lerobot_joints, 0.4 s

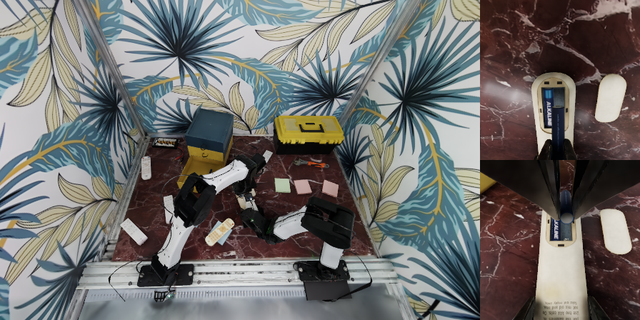R joints 61 106 35 26 34 27, 262 -15 15, 75 25 -61, 33 -95 2, 43. L joints -44 126 104 -63 -5 -64, 330 5 60, 10 1 -100, 33 -94 2, 9. Camera -113 76 901, 60 -6 -80, -3 -100 5
{"right_j1.pos": 61.4, "right_j2.pos": 106.0, "right_j3.pos": 35.1, "right_j4.pos": 26.4, "right_j5.pos": 33.5, "right_j6.pos": 27.2, "right_grip.pos": 46, "left_j1.pos": -44.2, "left_j2.pos": 126.4, "left_j3.pos": 104.4, "left_j4.pos": -62.9, "left_j5.pos": -5.1, "left_j6.pos": -63.6, "left_grip.pos": 10}

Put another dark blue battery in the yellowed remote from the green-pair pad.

{"right_j1.pos": 61.5, "right_j2.pos": 105.8, "right_j3.pos": 35.6, "right_j4.pos": 25.7, "right_j5.pos": 33.7, "right_j6.pos": 27.5, "right_grip.pos": 0, "left_j1.pos": -43.7, "left_j2.pos": 128.2, "left_j3.pos": 102.3, "left_j4.pos": -58.9, "left_j5.pos": -5.2, "left_j6.pos": -63.1, "left_grip.pos": 3}
